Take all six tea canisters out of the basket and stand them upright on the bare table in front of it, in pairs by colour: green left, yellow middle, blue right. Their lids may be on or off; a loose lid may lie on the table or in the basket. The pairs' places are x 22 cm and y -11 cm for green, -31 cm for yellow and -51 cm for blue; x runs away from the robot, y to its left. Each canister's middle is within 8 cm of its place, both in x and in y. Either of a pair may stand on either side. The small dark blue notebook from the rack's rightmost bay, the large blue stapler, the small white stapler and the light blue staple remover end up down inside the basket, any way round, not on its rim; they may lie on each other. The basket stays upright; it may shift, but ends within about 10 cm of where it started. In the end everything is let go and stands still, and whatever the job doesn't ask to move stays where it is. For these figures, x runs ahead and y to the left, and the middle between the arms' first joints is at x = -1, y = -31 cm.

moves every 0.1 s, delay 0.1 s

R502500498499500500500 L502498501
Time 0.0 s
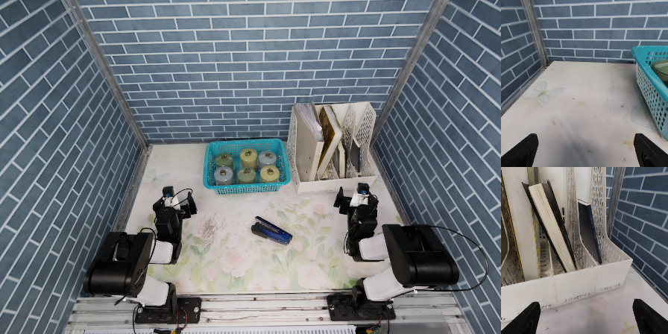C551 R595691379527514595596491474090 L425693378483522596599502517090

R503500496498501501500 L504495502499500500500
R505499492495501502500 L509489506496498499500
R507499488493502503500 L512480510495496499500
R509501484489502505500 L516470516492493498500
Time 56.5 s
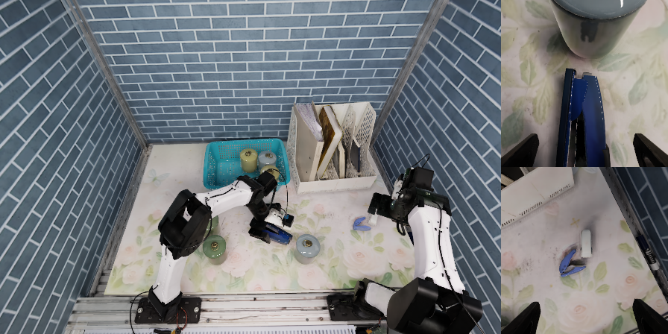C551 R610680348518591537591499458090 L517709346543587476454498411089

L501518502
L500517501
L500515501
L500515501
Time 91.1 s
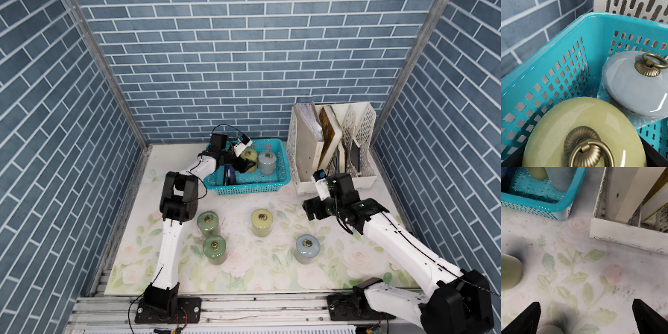C551 R554685363480578559594499534089 L495704433573553543552498415081

L494441493
L495435493504501498490
L494424491507501497490
L493418489510502496490
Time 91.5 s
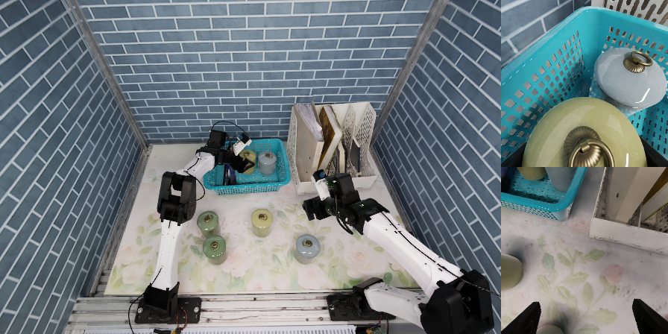C551 R554685363480578559594499534089 L493700429570559540554493416081

L495430492510502496490
L494435488509502496490
L497454491507503496490
L495457484505503497490
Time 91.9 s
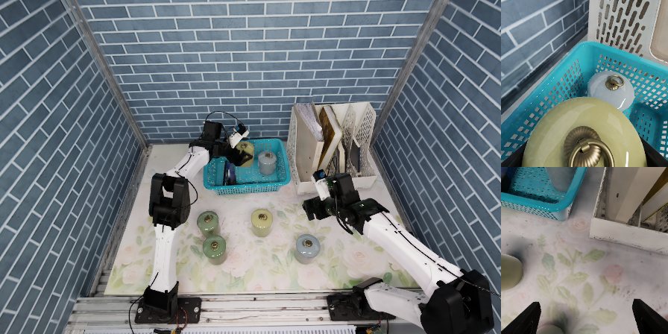C551 R554685363480578559594499534089 L491686427570556543554496416081

L493451479506503497490
L490441473507503497490
L493441481509503496490
L498443477510503496490
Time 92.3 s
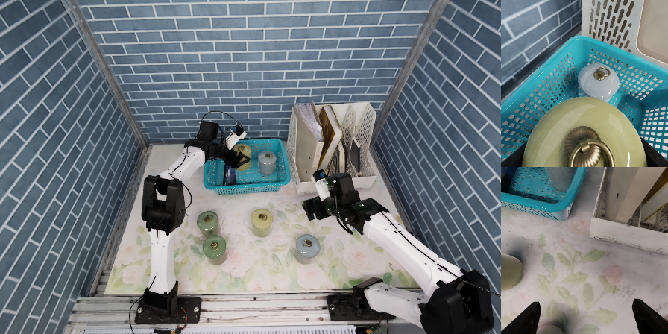C551 R554685363480578559594499534089 L488681419569559541555493417081

L502452471509503496490
L503460461507503496490
L505462474509503496490
L508460474510502496490
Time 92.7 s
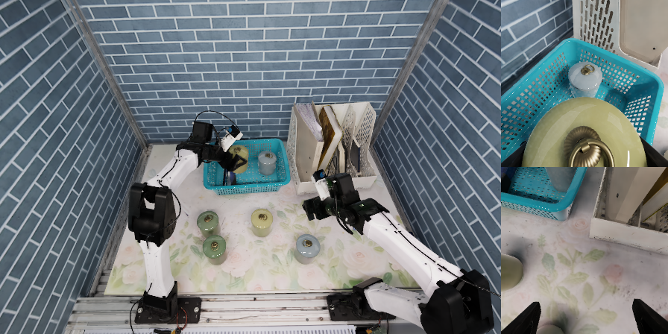C551 R554685363480578559594499534089 L485674409569559541556493417081

L511461472511501495490
L511465463510500496490
L510465474510501495490
L511463478512500495490
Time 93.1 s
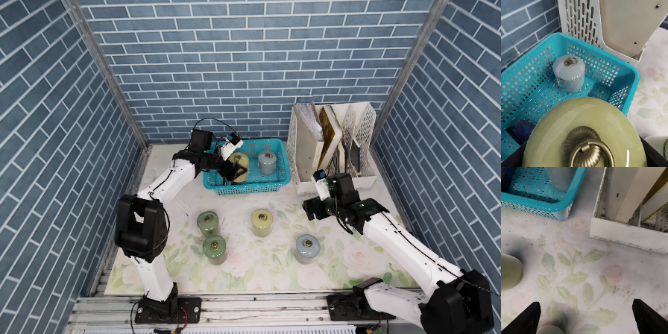C551 R554685363480578559594499534089 L487672396568560541556492418081

L511465477512499495490
L512470467510498496490
L512469477510499495490
L513467478511498495490
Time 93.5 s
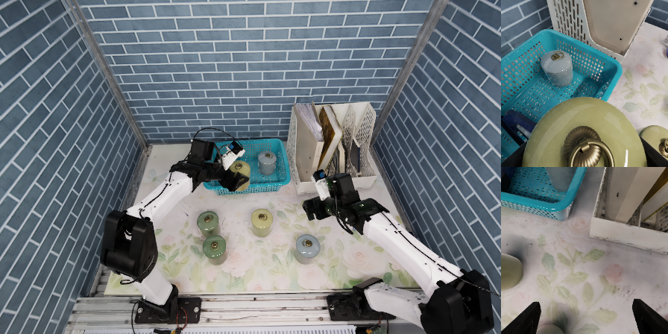C551 R554685363480578559594499534089 L488671385567561543558494419081

L512468478511497495490
L511473470510496495490
L511472479510498495490
R496499500 L513471480510497494490
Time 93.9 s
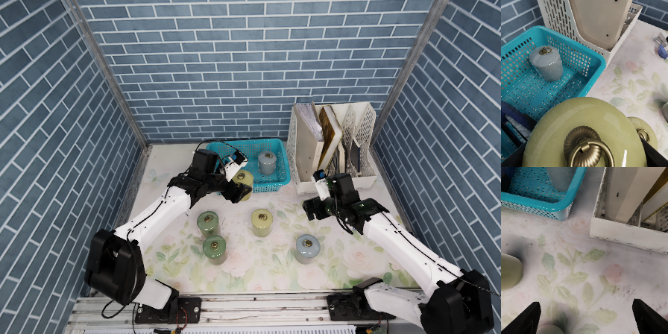C551 R554685363480578559594499534089 L491670373565561545560495420081

R492498500 L513473479510496494490
R490497500 L513477471509495495490
R491497500 L512475479509497494490
R487492502501503501500 L512474482509496494490
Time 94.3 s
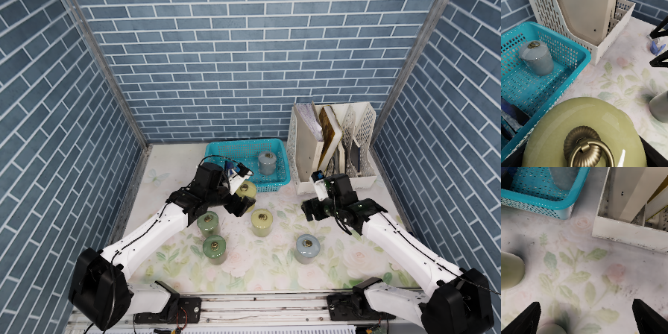C551 R553686362480578559594498535089 L493670363564561547562496422081

R481488504502504502500 L512478480509494494490
R475485505503505502500 L513483473509493494490
R481485507504505502500 L514480480508495493490
R478483512505508502500 L513478484509494492490
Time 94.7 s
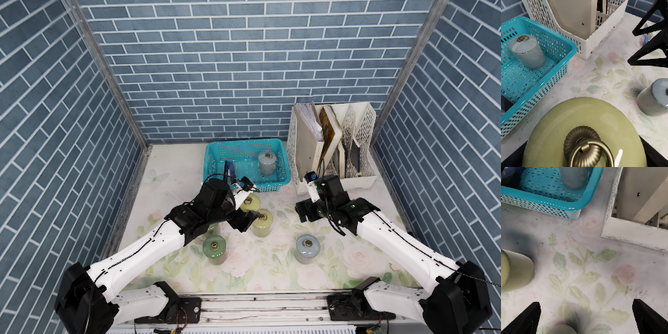C551 R546685361479579558593498535089 L496672350562561549563498422081

R473481517506510502500 L513480485509492492490
R464478521507511503500 L514485477508491493490
R474480518506510503500 L514482483507494492490
R479482527507512503500 L512483490507492492490
